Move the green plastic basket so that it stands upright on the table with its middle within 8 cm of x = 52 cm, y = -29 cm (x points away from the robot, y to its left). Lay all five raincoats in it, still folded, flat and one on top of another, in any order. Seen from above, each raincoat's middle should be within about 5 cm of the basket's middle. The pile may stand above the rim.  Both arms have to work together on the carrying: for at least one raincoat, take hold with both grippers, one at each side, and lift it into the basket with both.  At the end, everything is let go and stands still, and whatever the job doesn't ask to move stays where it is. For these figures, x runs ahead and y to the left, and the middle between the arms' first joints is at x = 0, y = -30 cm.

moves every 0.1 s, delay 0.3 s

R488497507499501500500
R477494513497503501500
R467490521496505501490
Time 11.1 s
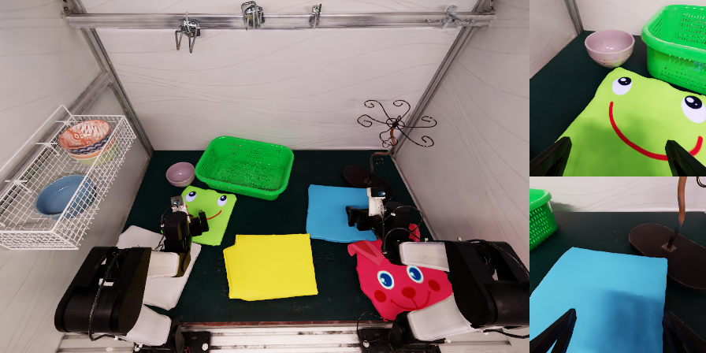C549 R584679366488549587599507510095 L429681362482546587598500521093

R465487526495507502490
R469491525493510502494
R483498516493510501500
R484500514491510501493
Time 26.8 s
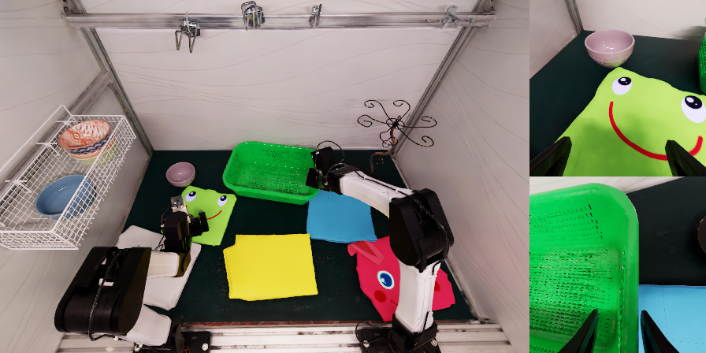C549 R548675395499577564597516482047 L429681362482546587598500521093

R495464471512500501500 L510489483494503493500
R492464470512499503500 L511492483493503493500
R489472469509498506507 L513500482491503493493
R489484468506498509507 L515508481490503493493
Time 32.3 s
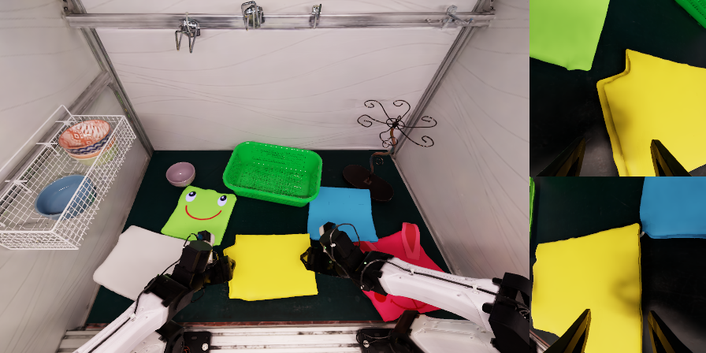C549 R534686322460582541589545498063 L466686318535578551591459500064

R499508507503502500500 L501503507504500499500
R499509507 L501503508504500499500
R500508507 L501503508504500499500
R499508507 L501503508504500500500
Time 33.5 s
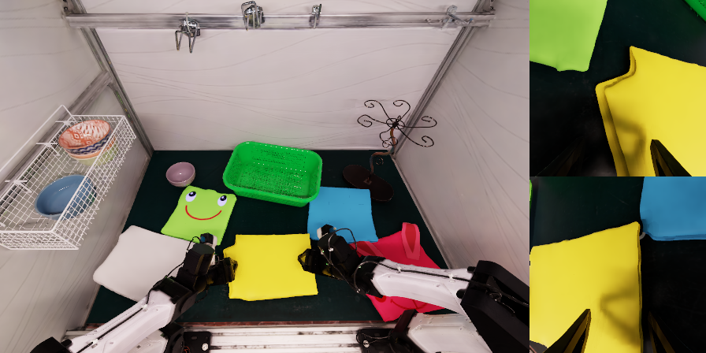C549 R532691324457579544588548499063 L467692320537576554590457498064

R500500500 L500500500500500500500
L499502499
L498503499
L498503499
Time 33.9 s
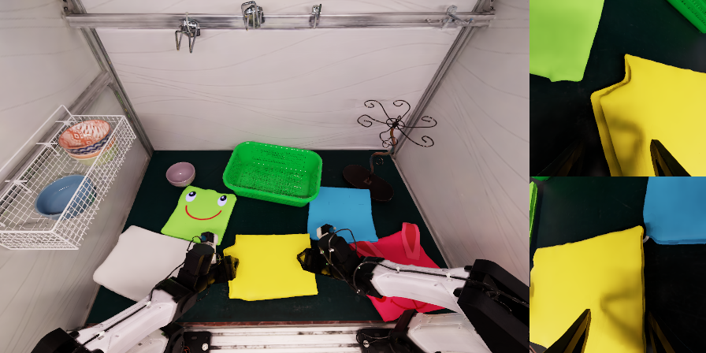C549 R532691324456578546587549499063 L468692322538573557590456497064

R500502499498501498460 L495501495495499503500
R501503498497501495460 L491499491492499505500
R500505499497501495460 L491499491492499505500
R499506503499501497476 L494499495495499503500
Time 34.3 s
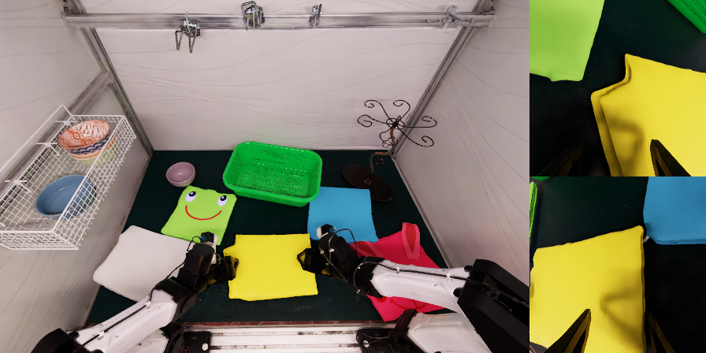C549 R532691324457578546587549499053 L468692322538573557590456497064

R502509501499501497479 L497499499497499502500
R504511499499501496481 L498498502
R506505499498501495482 L498498502
R506499498498501495482 L498498502
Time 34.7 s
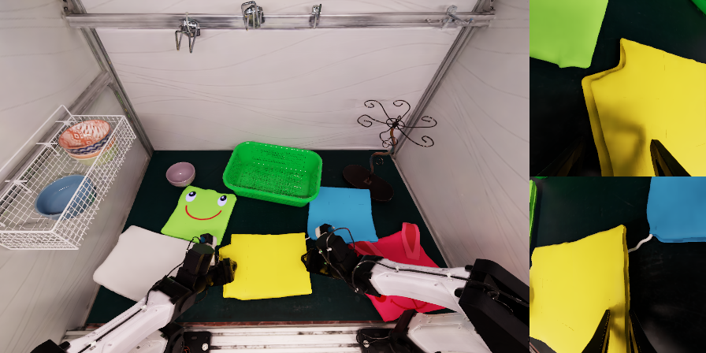C549 R531691324457578545587549498020 L467692319536577552591458499064

R506494498498501495490 L499499503500500501460
R507491498499501495490 L501499503501500501460
R507492498499500495483 L502499504501500500460
R505493499499500496484 L507497504502501498474
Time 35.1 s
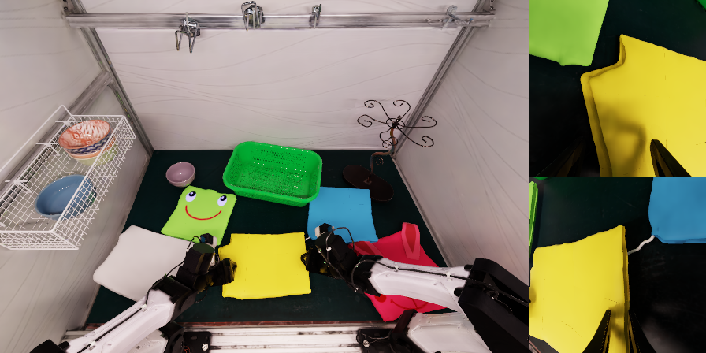C549 R530690324457578545587549498019 L466692319535579551591459500055

R503494499499500496485 L509497503502502497484
R502493499499499497486 L511497502503504497489
R502494500500499497490 L510500501503504498490
R501495501 L509504500503504498490
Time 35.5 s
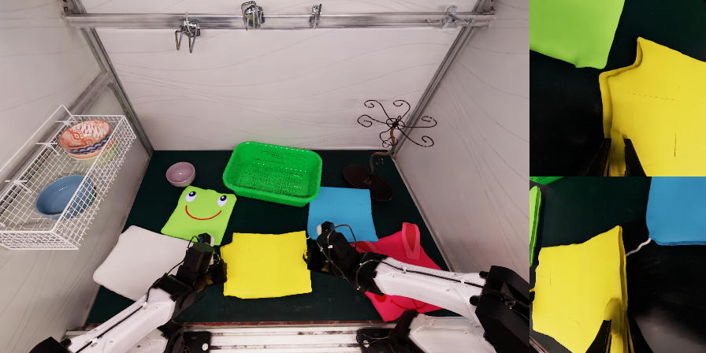C549 R532687324459579545588548497016 L464693320531580552592461504011

R500496501 L507504500502504499490
R498496502 L506503499502504499490
R498496502 L505503498502504499490
R497496502 L505502498502504499490
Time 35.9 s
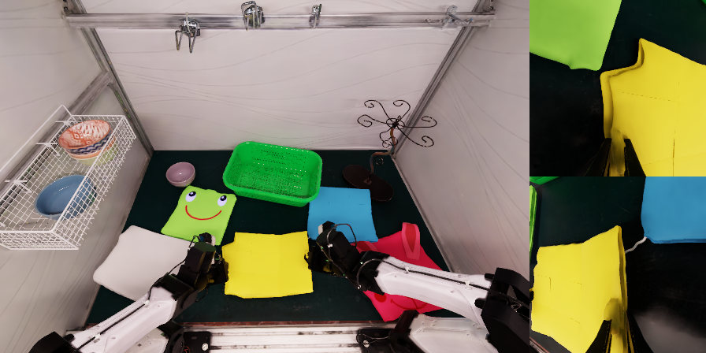C549 R533686323461581544589546495016 L465693320532579552591460504010

R497497501 L505503498502504500490
R497497501 L505503497502504500490
R497498501 L504503497502504500490
R497498501 L504503496501504500490
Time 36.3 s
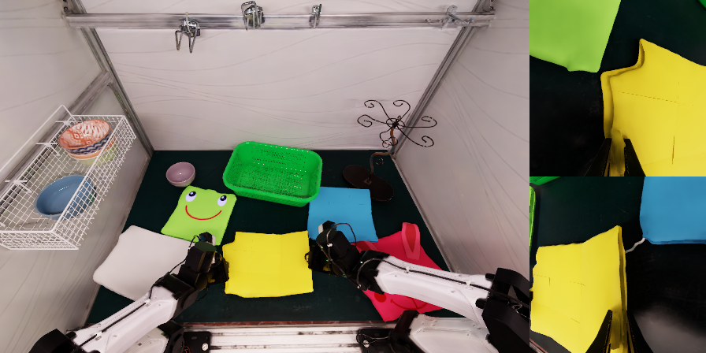C549 R533686324462581544589545495016 L466693321533579553591459504010

R497499500 L503505496500504500490
R497499500 L503505495500504500490
R497499500 L503504495500504500490
R497499500 L503503496500504500490
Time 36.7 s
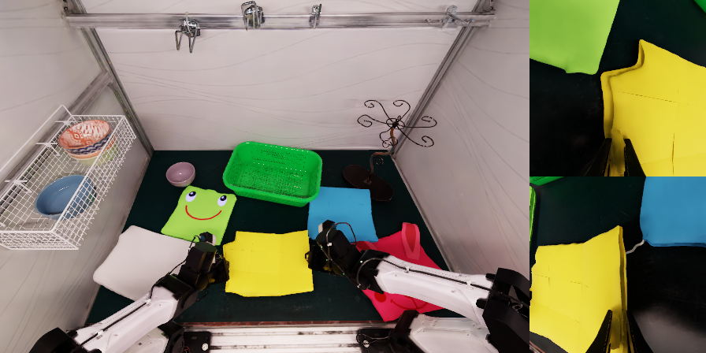C549 R533686324462581545590544495016 L466693321533578553591459504010

R497499500 L503504495500504501490
R497499500 L503504495500504501490
R497499500 L503503495500504500490
R497499500 L503504495500504500490
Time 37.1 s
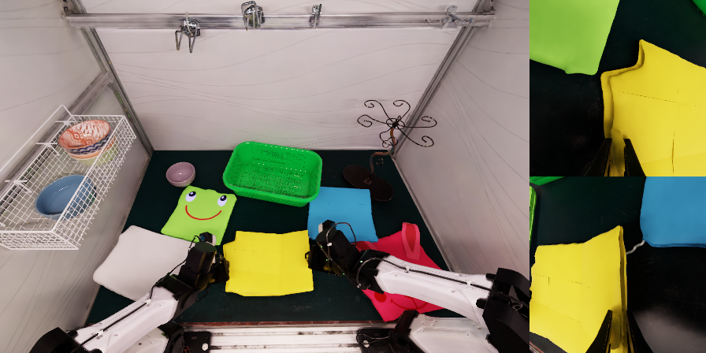C549 R533686324462581545590544496016 L466693321533578554591459504010

R497499500 L503504495499504501490
R497499500 L503505495499505501490
R498499500 L503504495500505501490
R498499500 L503503495500505500490
R498499500 L503502495500505500490
R498499500 L503504495500505501490
R498499500 L503504495499505501490
R498499500 L503505495499505501490
R498499500 L503503495500505501490
R498496500 L503494496500505500491
R499493499 L502484497500505500490
R500487499500501501490 L501472497499506501491
R503483499 L503459499500507501491
R505485499 L504465499500507500491
R506476500499504499490 L504464499498506500491
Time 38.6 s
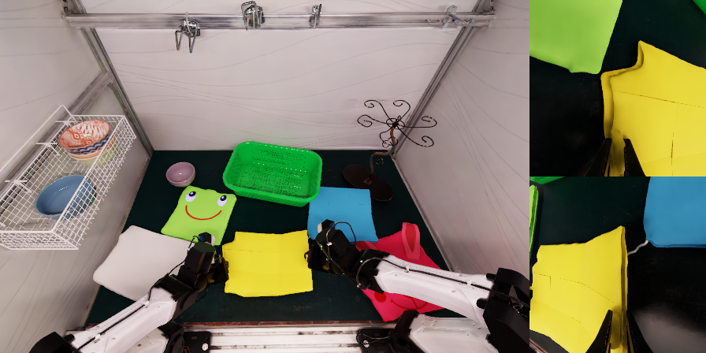C549 R532685324461581544589545497016 L465692321532578554591459505010

R508467500499505498490 L501463500497505500491
R510456502499506497490 L501452506498505501491
R515452503499507496490 L500446511500505501492
R521455507497509494490 L499444518500505502492
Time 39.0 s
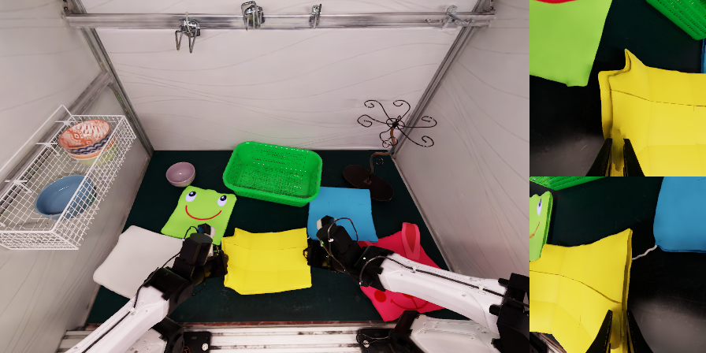C549 R530677325457579545588548499016 L467678322535578552591459500009

R525459510495511492490 L498444523500505502492
R527463517495511491490 L498445534502505502492
R527466523495511491490 L499446540503505501492
R526480526494510490490 L499458542503505501492
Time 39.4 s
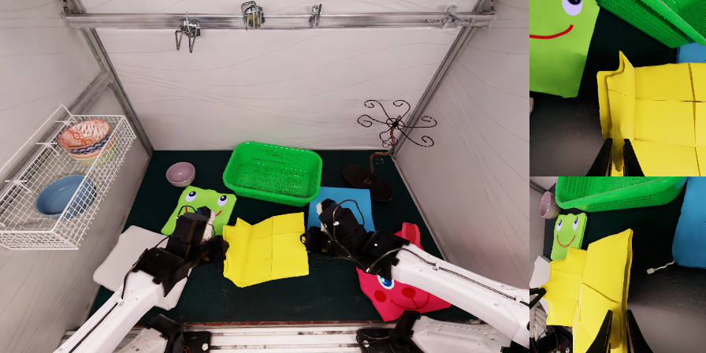C549 R527658329454575548585552501016 L469664327539578549590457496009

R525490526494509491490 L500467541503505501492
R524496525495508491490 L500474539504505501492
R523500528496508492490 L500479541504505501492
R521501531497508493490 L500481544506504501492
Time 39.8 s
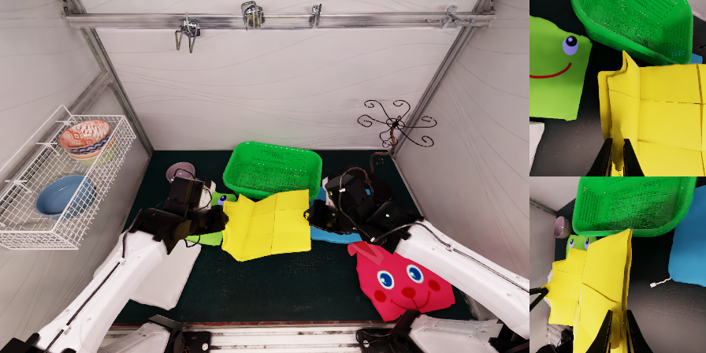C549 R528643339457574552586552496016 L469649340540578548590458493009

R520502534497508494490 L500483547506504501492
R520505535498508494490 L500486548507504501492
R521505537498508494490 L500486550507504500492
R521506537499508494490 L499488550507503500492
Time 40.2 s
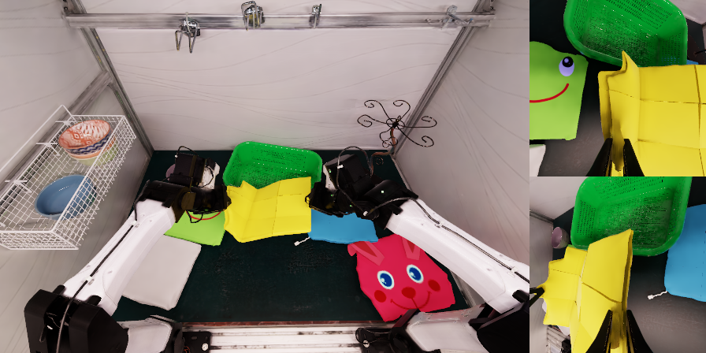C549 R530640349460576552587550494016 L470646353542578546590458490009

R520506538499508495490 L499488552508503500492
R520506538500509495490 L499489552508503500492
R519505539500509496490 L499489553509503500492
R518505540500508496490 L498489553509503500492
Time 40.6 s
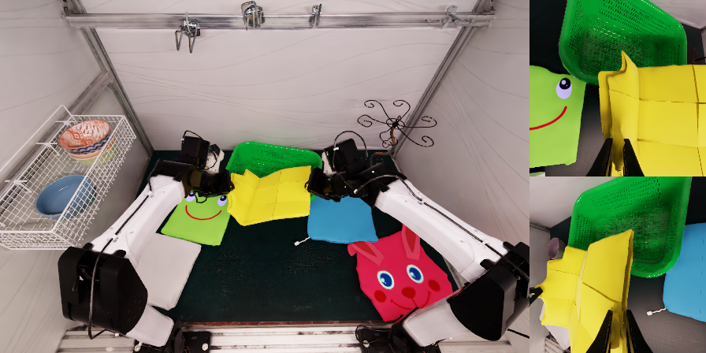C549 R531641362463576553587549492016 L472646367544578545590457487009

R518505540500508496490 L497489553508503500492
R518505540500508496490 L497489553508503500492
R518506539499508496490 L497491552507502501492
R518507537498508496490 L496493548506502501492
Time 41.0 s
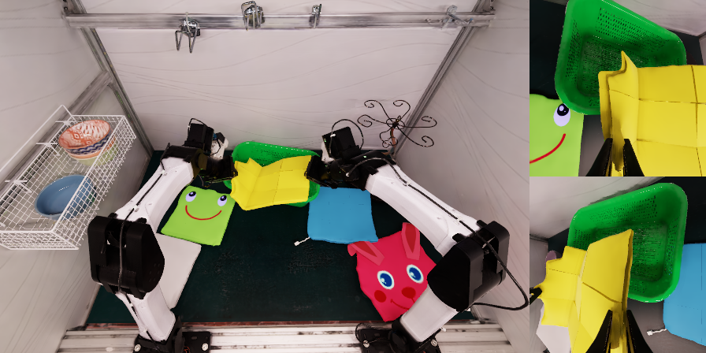C549 R533642375465576555587548490016 L474647382546576546589457484009

R518509531497507496490 L496494542506502501492
R519510522496507496490 L494494533505502501492
R520512516495507496490 L494496526503501501492
R520512513495507496490 L494496523
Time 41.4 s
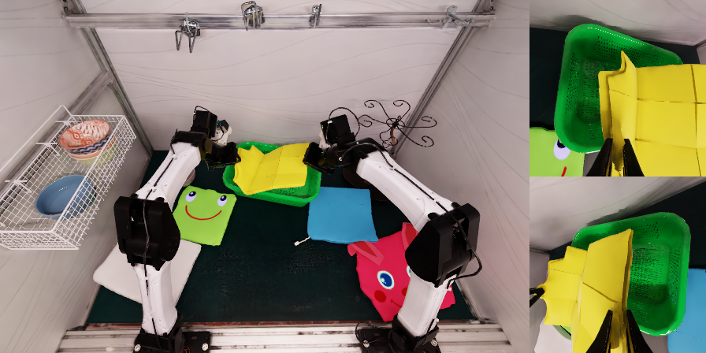C549 R533641389466573559587549490016 L475647397547574548588457480009

R519513511495507496490 L493497521
R519514509494506495490 L492498517
R518514506494506495490 L492499515
R519513505494506496490 L492497514
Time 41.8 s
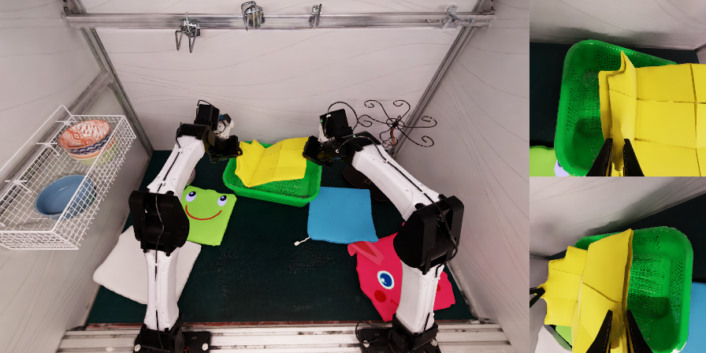C549 R534642397466572560586549490016 L476648405548574548588457478009

R520512505494507496490 L492497514503500501492
R520512505494507496490 L492497515503500501492
R519512505494507496490 L492497514503500501492
R519512502494507496490 L491498511
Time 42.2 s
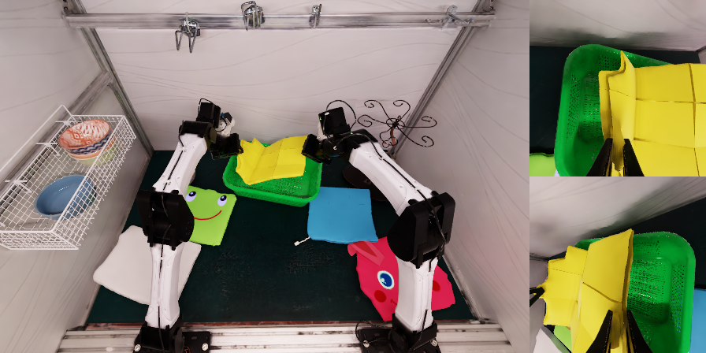C549 R534643400466573560587549490016 L477649409548574547588457478009

R519512498494507496490 L491498507
R518512497494507496490 L491497505
R519511497494507496490 L491495506503500500492
R519510497494507496490 L491495507504500500492
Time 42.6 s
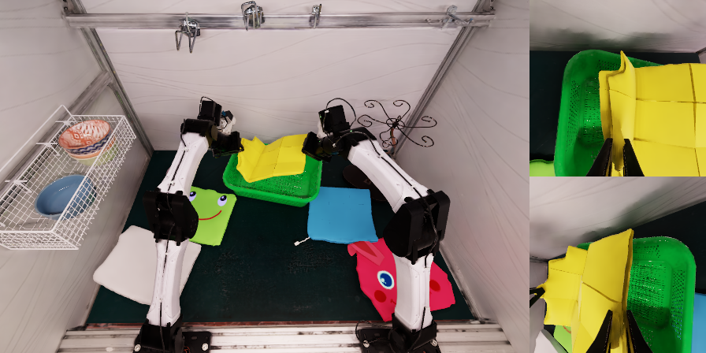C549 R534643402466573560587549490016 L477649411548574547588457478009

R519510497495507496490 L491495507504500501492
R517509498495507496490 L492495507504499501492
R514508499496506497490 L495495506504500501492
R511506500498505497490 L497496505503500501492
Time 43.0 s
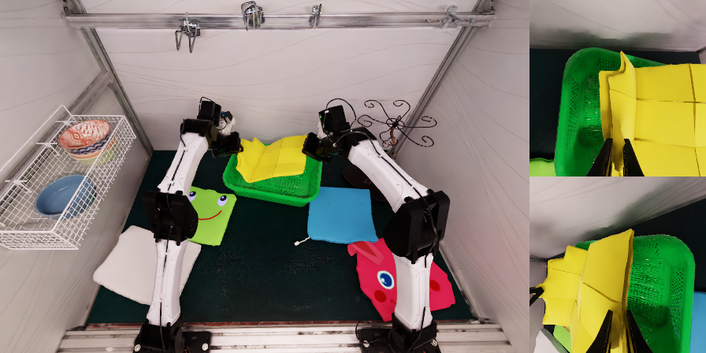C549 R535644402467574559587548489016 L476649411548574546588457478009

R508503501499503498490 L498497504
R505501502 L498498503
R503501502 L498501501
R501500502 L498502500
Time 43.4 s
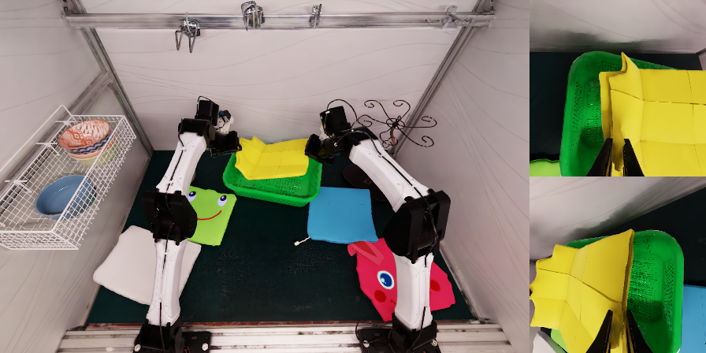C549 R537646401470577557587546484016 L475648412548573548588458477009

R500499502 L499503499
R500498502 L499503499
R500498502 L500503499
R500498502 L500503499
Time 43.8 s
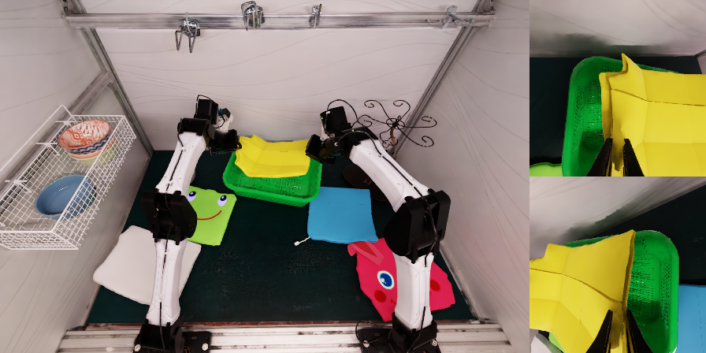C549 R538646401472577557587545482016 L475647413548572550588458477009

R500498501 L500502499
R500498501 L500502498
R500498501 L500502498
R500498501 L500501498
R500498501 L500501498
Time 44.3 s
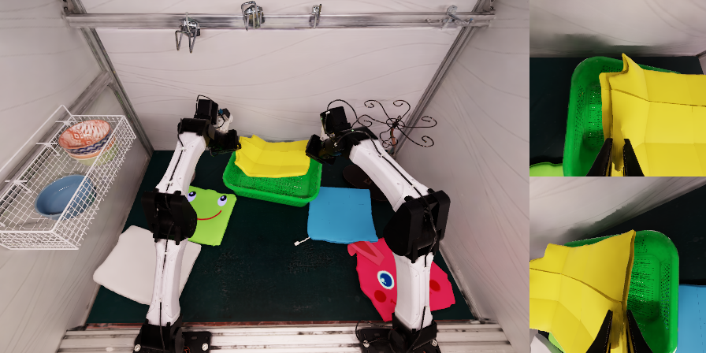C549 R538646401472577557587545482016 L474648413547573550588459477009

R500498501 L500500498
R500498501 L500501498
R500498501 L500500498
R499512505499500501490 L502514502497500500492
R497526510497500501490 L504528505496500501492
R497540510496500501490 L505542505494500501492
R497551508494500502490 L505550503493500501492
R499538504496501502490 L505538502495500501492
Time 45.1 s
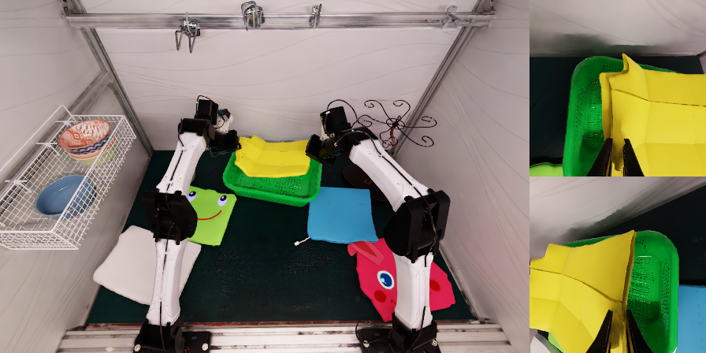C549 R538647401472577557588545482016 L474649413547573549588458477009

R500533504497501502490 L506533502497500501492
R501528506498502503490 L506527504499500500492
R501530505497502503490 L507528503499500500492
R502527503497502502490 L507518502
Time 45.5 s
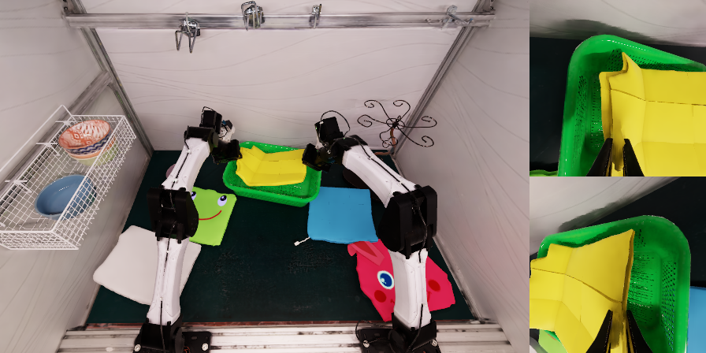C549 R537659402471580552588544481016 L474662413546577544589458481009

R503526502496502502490 L507516501
R503522502497502502490 L507516501499500500492
R502522501497502502490 L506517500
R502523500497502502490 L507514500
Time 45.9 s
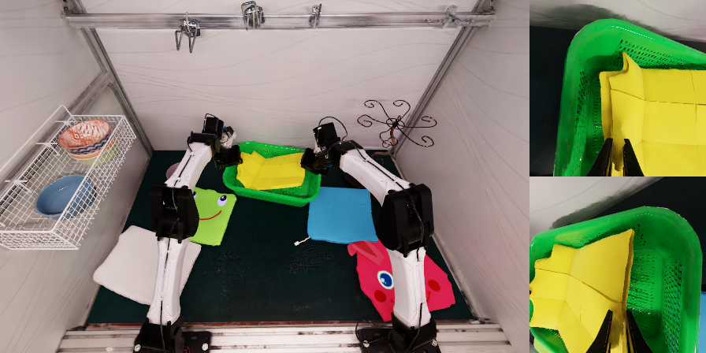C549 R536665403470581551588544481016 L474669414546578542589458481009

R503522500496502502490 L506516500
R502521500496502502490 L506517499498500500492
R502521499496502502490 L506516499
R502520499496502502490 L507517499
